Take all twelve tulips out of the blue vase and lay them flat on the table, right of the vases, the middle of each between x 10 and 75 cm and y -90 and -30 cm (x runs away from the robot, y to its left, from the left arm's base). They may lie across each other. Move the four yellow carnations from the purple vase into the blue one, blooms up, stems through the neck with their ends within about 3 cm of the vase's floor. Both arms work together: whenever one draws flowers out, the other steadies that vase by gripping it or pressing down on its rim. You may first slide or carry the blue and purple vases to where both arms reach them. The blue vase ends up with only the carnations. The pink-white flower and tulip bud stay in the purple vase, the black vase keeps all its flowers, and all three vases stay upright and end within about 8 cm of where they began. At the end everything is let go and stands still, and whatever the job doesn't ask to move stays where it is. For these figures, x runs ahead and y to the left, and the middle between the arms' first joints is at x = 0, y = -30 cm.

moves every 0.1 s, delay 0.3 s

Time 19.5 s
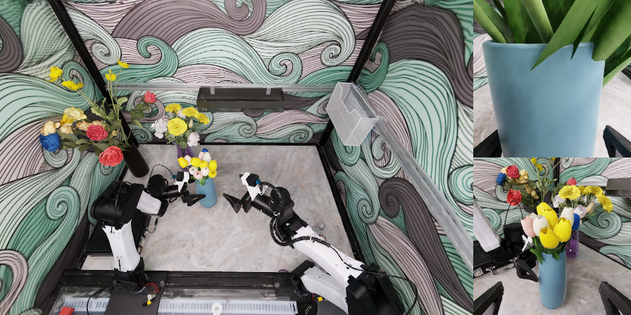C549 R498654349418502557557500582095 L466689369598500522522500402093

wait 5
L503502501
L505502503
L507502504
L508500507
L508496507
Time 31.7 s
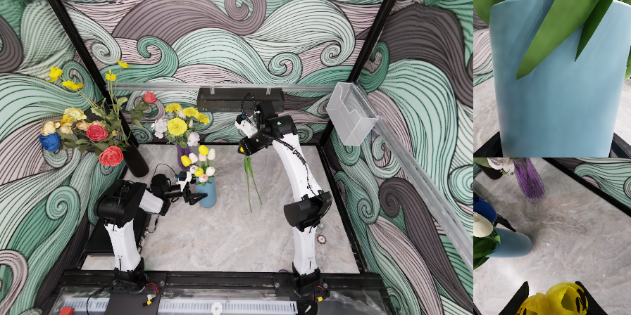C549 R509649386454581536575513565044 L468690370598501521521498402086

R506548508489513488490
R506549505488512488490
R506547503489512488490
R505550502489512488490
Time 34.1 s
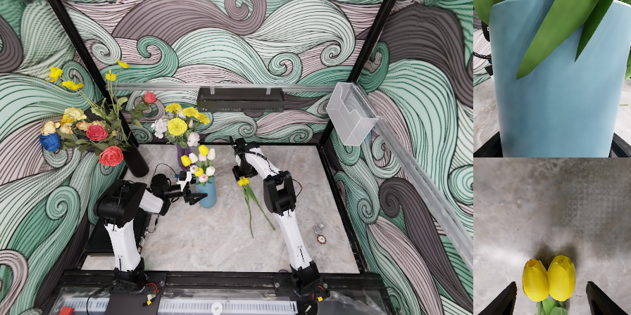C549 R511716397494599509594503535069 L468690370598501521521498402086

R502491496501499501500
R502475499505498504500
R501450499511496508500
R497422502518494513500
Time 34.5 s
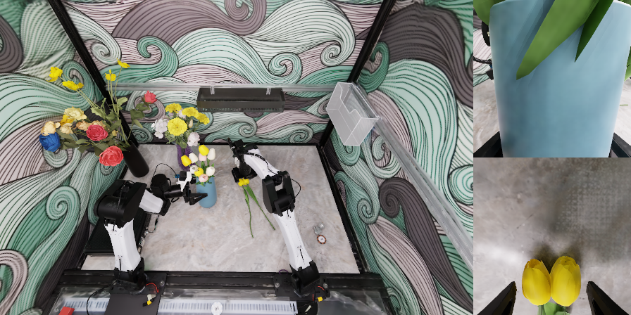C549 R511718395496600508593501536069 L468690370598501521521498402086

R495423507518495513500
R492425505521494516500
R491439497521493516500
R490451485520492517500
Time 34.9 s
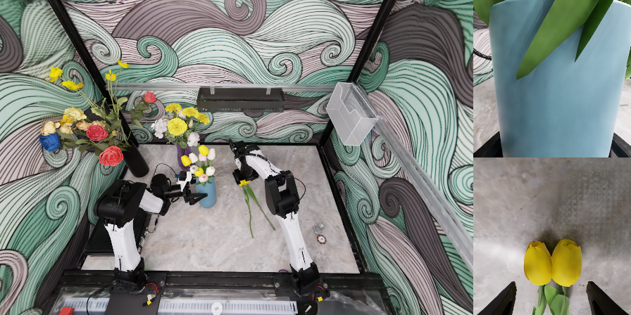C549 R512712392493599511592502539069 L468690370598501521521498402086

R484446486524491520500
R479442489528490522500
R477441489529490523500
R474442488530489523500
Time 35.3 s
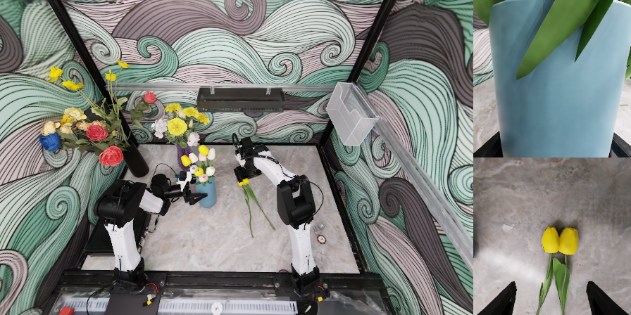C549 R512700387481595524589507545069 L468690370598501521521498402086

R474443487529489522500
R474442486530489522500
R475441486530489523500
R476440484530489523500
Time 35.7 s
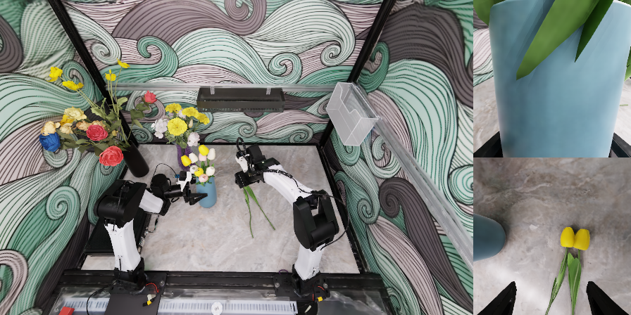C549 R509691379464584540584511553069 L468690370598501521521498402086

R476439483530489523500
R477437482530489523500
R477436480530489523500
R479436479529490523500
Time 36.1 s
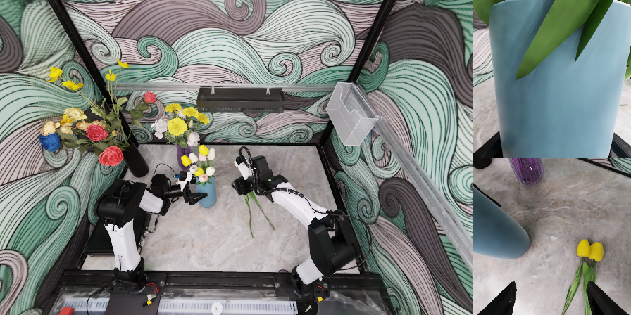C549 R504684371447567552577512562069 L468690370598501521521498402086

R480436477529490524500
R481436476529490524505
R483435474529490524505
R485438477526491522500
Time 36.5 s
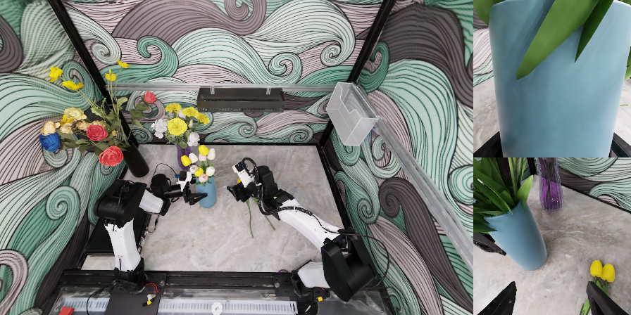C549 R499675364433546558569509572069 L468690370598501521521498402086

R488441479524492520500
R492447484520494517500
R495454486517495514500
R498460489513496512500
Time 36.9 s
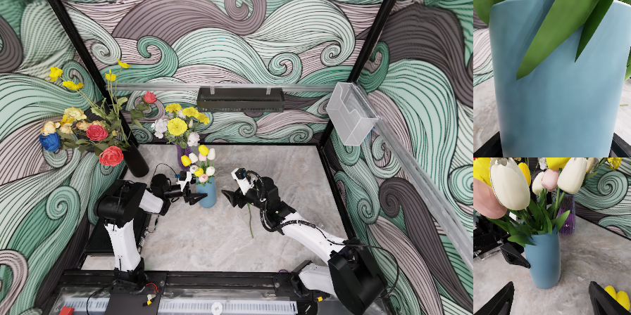C549 R494667357423523559562505579074 L468690370598501521521498402086

R500466491511497510500
R501470492508498508500
R501473492507498507500
R501474493507498506500
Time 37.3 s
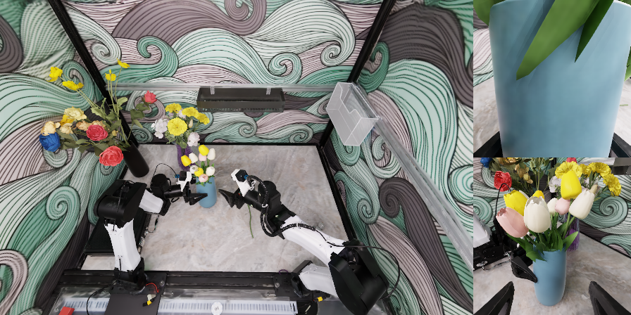C549 R492661355420511558559502581074 L468690370598501521521498402086

R501475493507498506500
R501479494506498505500
R500487496503499503500
R500496498
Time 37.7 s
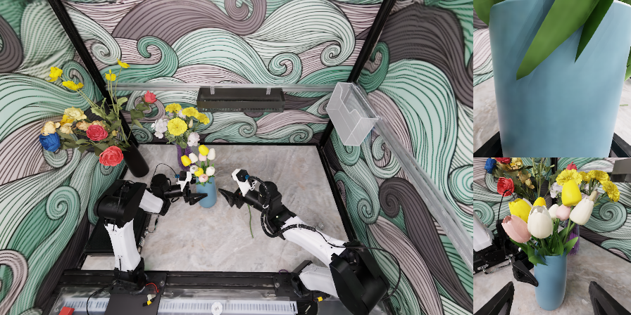C549 R492659355419508558558501581074 L468690370598501521521498402086

hold
hold
hold
R490500500501503498500
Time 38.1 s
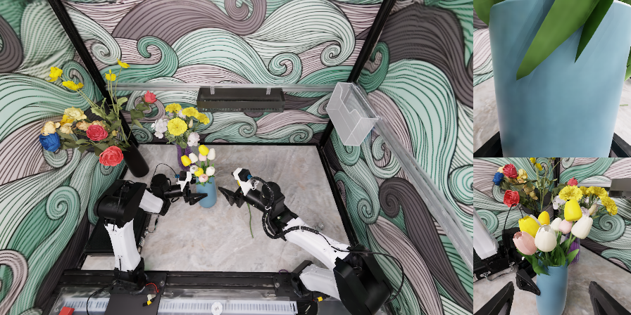C549 R492654353418502557557500582074 L468690370598501521521498402086

R481498499503507497500
R469495501505512495507
R465492509507517494507
R475491515507517494500
R482494525506516495500
R485495532504513497500
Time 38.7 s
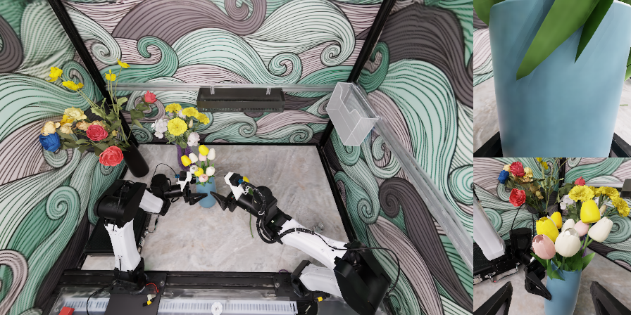C549 R483654349418502557557497582078 L468690370598501521521498402086

R482496534503509498500
R481495531503506499500
R488493521503504500500
R495492513503503500500
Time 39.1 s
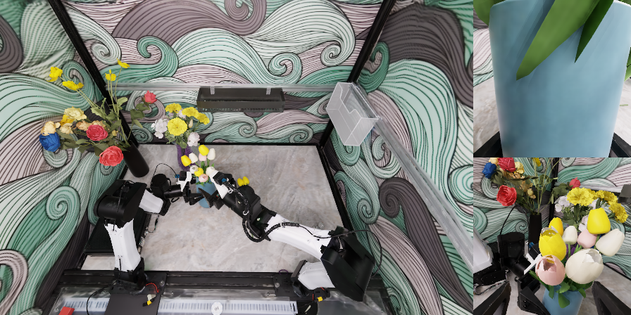C549 R475654354425504566565492575080 L468690370598501521521498402086

R499492508503503501495
R500492507503503500495
R500492507503503500490
R500493507503503500490
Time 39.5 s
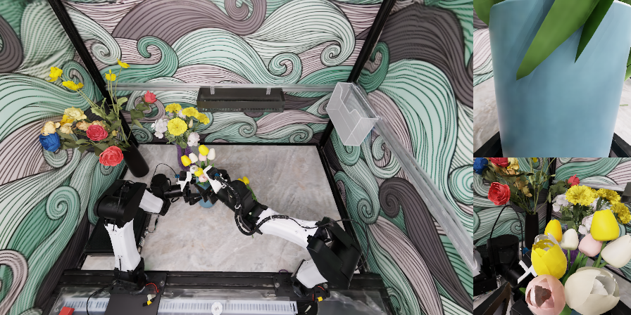C549 R471654358426505567566491574079 L468690370598501521521498402086

R500495506502502500490
R499499504501501500490
R499501502500501500490
R500501501500500500490
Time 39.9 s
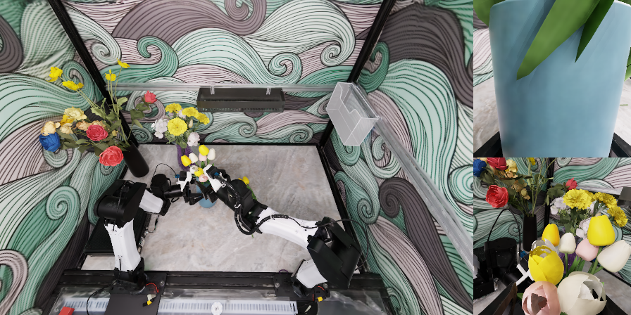C549 R471652359427503568568490573066 L468690370598501521521498402086

R500502500500500500490
R499502500500499499490
R499502500500499499490
R500502500500499499495
